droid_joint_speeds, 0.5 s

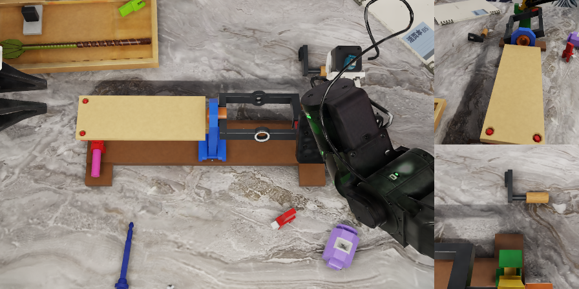R joints 35 73 45 -22 23 25, 315 -170 135, 71 1 -71, 1 -100 0, 14. L joints 14 107 72 -75 74 111, 321 215 165, 13 -96 -26, -99 -14 1, 28. Camera -4 -6 834, 36 -2 -93, 1 -100 3

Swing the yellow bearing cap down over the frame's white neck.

[0.00, 0.00, 0.01, 0.00, 0.00, 0.00, 0.66, 0.00, 0.00, 0.00, 0.00, 0.00, 0.00, 0.70]
